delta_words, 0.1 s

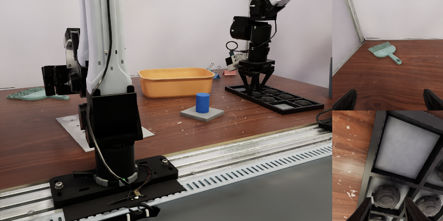R 278 238 937, -1 100 2, 78 -1 63, 45. L -245 167 749, -55 18 81, 83 6 55, 93. Camera 266, 0 32 95, 100 0 0

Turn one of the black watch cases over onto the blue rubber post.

R right 1 down 3 near 1 tipaway 0 close 1
